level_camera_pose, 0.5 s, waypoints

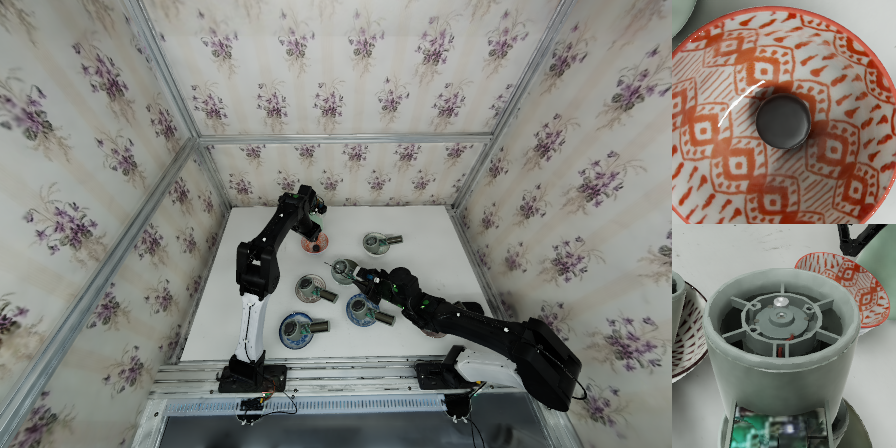R 81 729 385, -70 39 59, 49 -34 80, 36. L -98 768 589, 13 97 20, 80 2 -61, 48. Camera 896, 0 76 65, 100 -1 0
R520682346430539559549466580036 L475692397513597520580502439048

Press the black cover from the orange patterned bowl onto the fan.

R520681346429537560550466580000 L476699399514597518579500439047
